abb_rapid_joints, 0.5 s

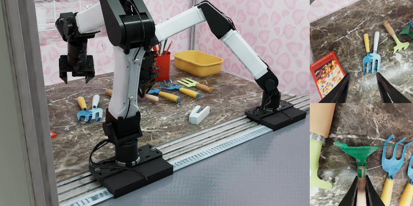R joints 46 134 106 -56 18 29, 366 0 32, 30 -13 -95, 24 -95 20, 17. L joints 1 78 56 -37 9 21, 340 284 154, 52 -15 -84, -37 -93 -6, 59. Camera -725 739 562, 74 -54 -40, -59 -81 1
T_ROB_R: MoveAbsJ [46.1,133.8,106.1,-55.6,17.8,29.2], vmax, fine, tool0;
T_ROB_R: g_MoveTo 16.9;
T_ROB_L: MoveAbsJ [0.9,77.6,56.3,-36.9,9.2,21.3], vmax, fine, tool0;
T_ROB_L: g_MoveTo 58.5;

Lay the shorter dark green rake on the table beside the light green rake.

T_ROB_R: MoveAbsJ [46.3,133.5,105.1,-55.7,19.3,29.8], vmax, fine, tool0;
T_ROB_R: g_MoveTo 29.6;
T_ROB_L: g_MoveTo 58.3;
